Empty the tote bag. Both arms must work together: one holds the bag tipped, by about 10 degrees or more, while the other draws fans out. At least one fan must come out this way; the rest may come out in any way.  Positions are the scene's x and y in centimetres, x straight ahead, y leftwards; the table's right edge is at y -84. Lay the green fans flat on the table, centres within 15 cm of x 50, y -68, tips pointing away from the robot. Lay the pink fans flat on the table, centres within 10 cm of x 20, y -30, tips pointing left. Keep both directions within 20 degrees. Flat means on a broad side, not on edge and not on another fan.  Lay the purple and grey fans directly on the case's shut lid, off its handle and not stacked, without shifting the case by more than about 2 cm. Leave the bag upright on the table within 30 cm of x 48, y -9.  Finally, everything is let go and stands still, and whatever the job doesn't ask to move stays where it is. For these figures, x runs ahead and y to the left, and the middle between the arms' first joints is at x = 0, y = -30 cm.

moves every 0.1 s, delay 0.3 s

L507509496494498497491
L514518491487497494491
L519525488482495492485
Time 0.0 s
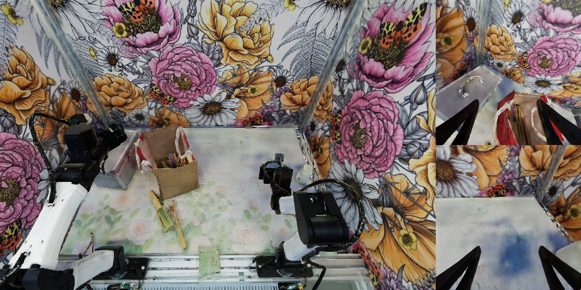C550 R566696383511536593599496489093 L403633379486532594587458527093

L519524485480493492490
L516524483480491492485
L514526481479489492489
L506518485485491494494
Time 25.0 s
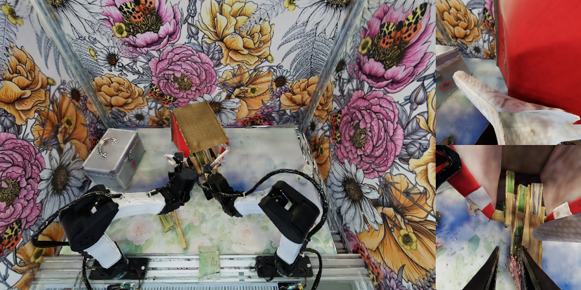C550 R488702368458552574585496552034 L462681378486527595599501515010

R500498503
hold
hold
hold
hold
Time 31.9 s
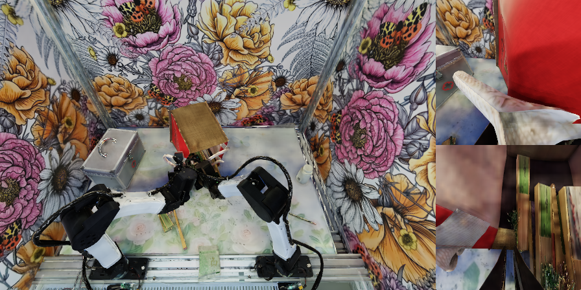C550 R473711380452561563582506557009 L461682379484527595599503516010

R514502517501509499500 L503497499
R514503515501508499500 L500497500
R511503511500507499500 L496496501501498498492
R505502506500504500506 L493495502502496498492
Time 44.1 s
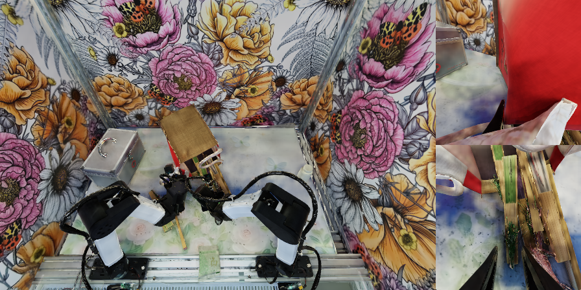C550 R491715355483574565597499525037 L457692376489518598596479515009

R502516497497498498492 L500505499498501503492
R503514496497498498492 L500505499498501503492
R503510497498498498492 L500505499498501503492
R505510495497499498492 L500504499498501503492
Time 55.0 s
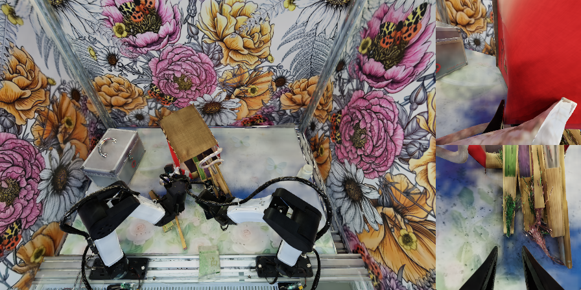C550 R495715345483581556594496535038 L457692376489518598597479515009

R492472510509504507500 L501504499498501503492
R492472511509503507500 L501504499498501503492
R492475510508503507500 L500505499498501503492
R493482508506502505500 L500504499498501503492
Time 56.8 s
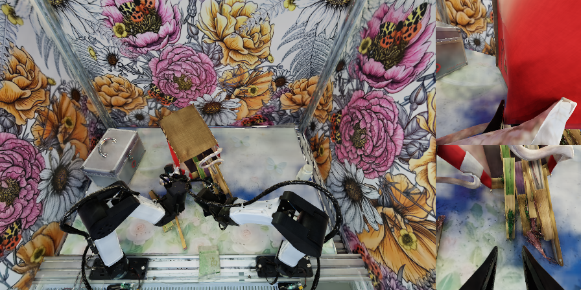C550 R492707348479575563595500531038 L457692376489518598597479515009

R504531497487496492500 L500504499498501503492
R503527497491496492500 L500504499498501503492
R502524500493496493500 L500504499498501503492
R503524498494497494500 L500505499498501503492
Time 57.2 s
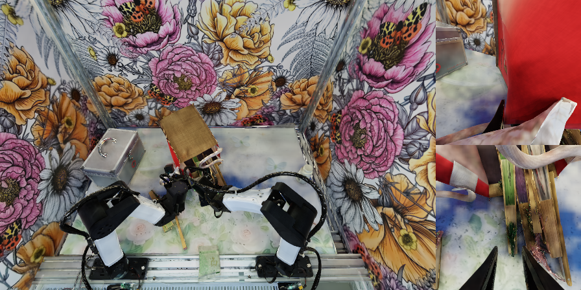C550 R490709355481581556596503528038 L457692376489518598597479515009

R505524496494497495500 L500504499498501503492
R505522496495498495500 L500504499498501503492
R504522496495498496500 L500504499498501503492
R504523496496498497500 L500505499498501503492
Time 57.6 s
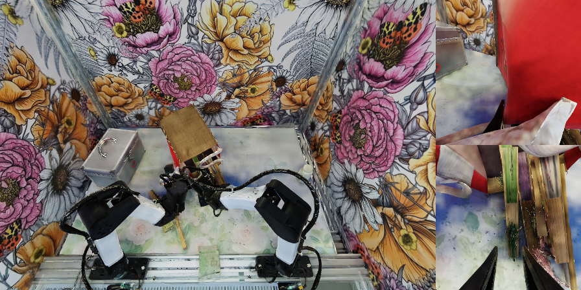C550 R489712356482583553595501530038 L457692376489518598597479515009

R504524496496498497500 L500504499498501503492
R505525496496498497500 L500504499498501503492
R507525494495498496500 L500504499498501503492
R508524493495498495500 L500504499498501503492
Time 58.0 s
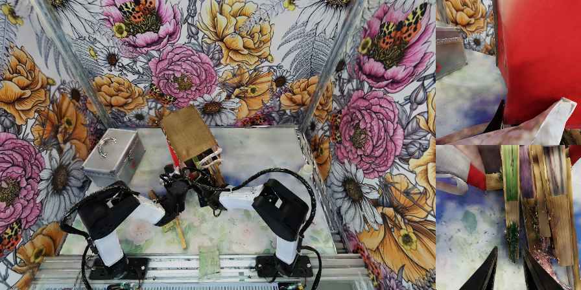C550 R489714356482583552595501530038 L457692376489518598597479515009

R508522493495498495500 L500504499498501503492
R509522493495498495500 L500504499498501503492
R509521493495498495500 L500504499498501503492
R509521492495498495500 L500504499498501503492
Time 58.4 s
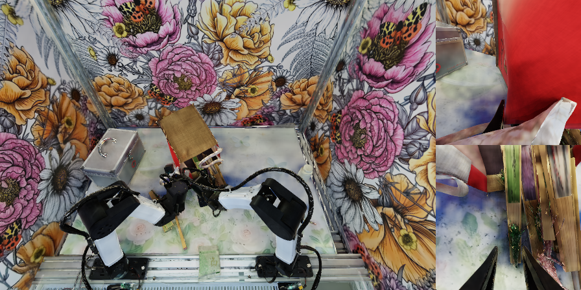C550 R488715356482583553595502530038 L457692376489518598597479515009

R508519493495498496500 L500504499498501503492
R506512495497499497500 L500505499498501503492
R502504498 L500504499498501503492
R502504498 L500504499498501503492
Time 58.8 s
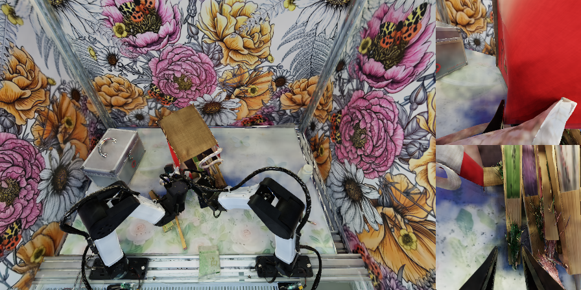C550 R489718355483584551595500531038 L457692376489518598597479515009

R502504498 L500504499498501503492
R502504498 L500504499498501503492
R502504498 L500504499498501503492
R502504498 L500504499498501503492
R502504498 L501504499498501503492
R502503498499500499495 L500505499498501503492
R502503498499500499495 L500504499498501503492
R503504498499500499492 L500504499498501503492
R503503498499500498492 L500504499498501503492
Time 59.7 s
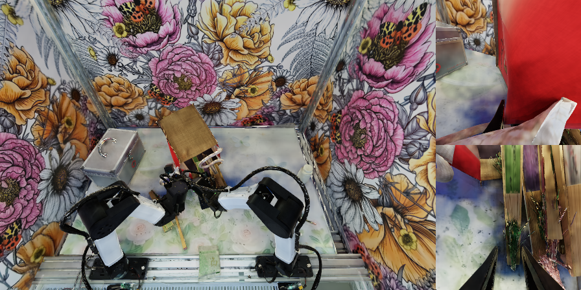C550 R489719355483585550595500532038 L457692376489518598597479515009

R504503498499500498492 L500504499498501503492
R504503497498500498492 L500504499498501503492
R504503497498500498492 L500504499498501503492
R504503497498500498492 L500504499498501503492
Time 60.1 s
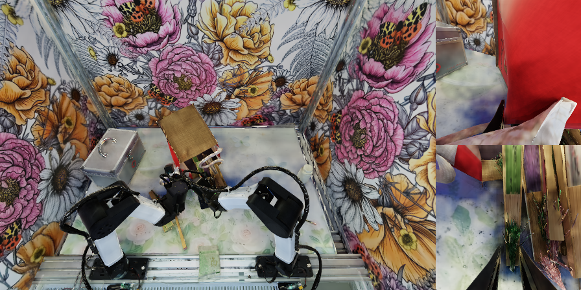C550 R489719355483585550595500532027 L457692376489518598597479515009

R504503497498500498492 L500504499498501503492
R505503497498500498495 L500504499498501503492
R504503497499500498495 L500504499498501503492
R504503498499500498506 L500504499498501503492
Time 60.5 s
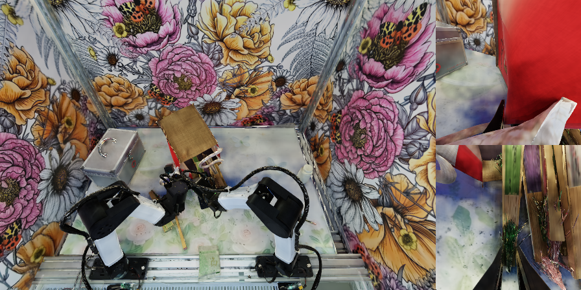C550 R489719355482585550595500532020 L457692376489518598597479515009

R503503498 L501504499498501503492
R503503498 L500504499498501503492
R503502498 L500504499498501503492
R503502498 L500505499498501503492
R503502498 L500504499498501503492
R503502498 L500504499498501503492
R503502498 L500504499498501503492
R506494490 L500504499498501503492
R509485481 L500504499498501503492
R514483468 L500504499498501503492
R516481459 L500504499498501503492
R509480467501502502500 L500504499498501503492
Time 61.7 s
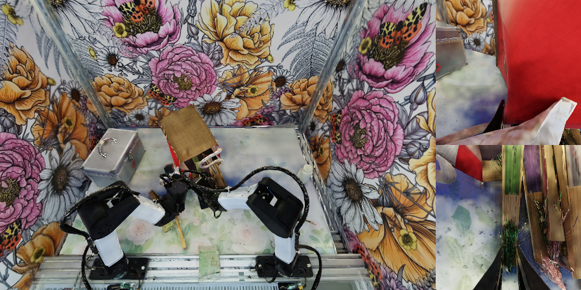C550 R489719355483585550595500532019 L457692376489518598597479515009

R506474471503503505500 L500504499498501503492
R503467475505504507500 L500504499498501503492
R500465480506504508500 L500504499498501503492
R505454487507505509500 L500504499498501503492
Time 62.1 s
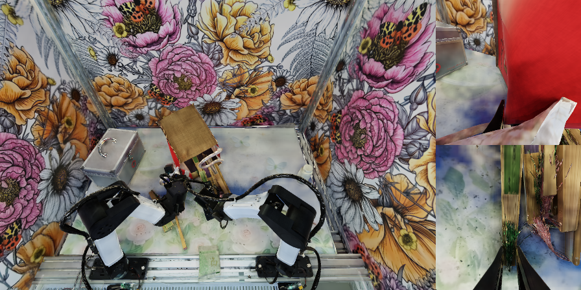C550 R497719341489589544594494535019 L457692376489518598597479515009

R514447493508507510500 L500504499498501503492
R526449499508507509500 L500504499498501503492
R530454504507507509500 L500504499498501503492
R533463509506507507500 L500504499498501503492
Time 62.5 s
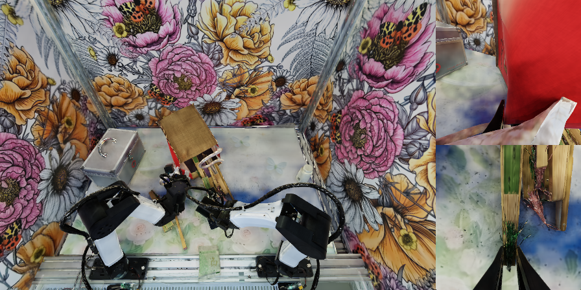C550 R502714332490590543594494535019 L457692376489518598597479515009

R522472510506505506500 L500504499498501503492
R520476514506503506500 L500504499498501503492
R521479519505502507500 L500504499498501503492
R526479525506502508500 L500504499498501503492
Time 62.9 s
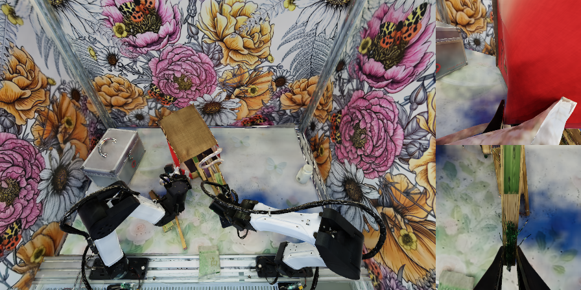C550 R514705330492589544596495528019 L457692376489518598597479515009

R515478522507500508500 L500504499498501503492
R511479522507498508500 L501504499498501503492
R513481526507498508500 L501504499498501503492
R521481531508500508500 L500504499498501503492
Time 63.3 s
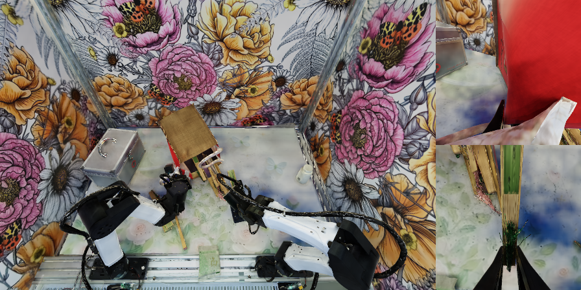C550 R527704334496590543598494521019 L457692376489518598597479515009

R512480527510498508500 L500504499498501503492
R510479529511496508500 L500504499498501503492
R512478533512497508500 L500504499498501503492
R521477539512499507500 L500504499498501503492
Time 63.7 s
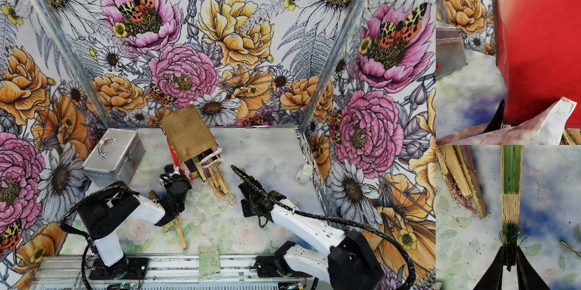C550 R537704338498592540599495516019 L457692376489518598597479515009

R512477535513498506500 L500504499498501503492
R511477537513496505500 L500504499498501503492
R514475541514496505500 L500504499498501503492
R523473547515498505500 L500504499498501503492
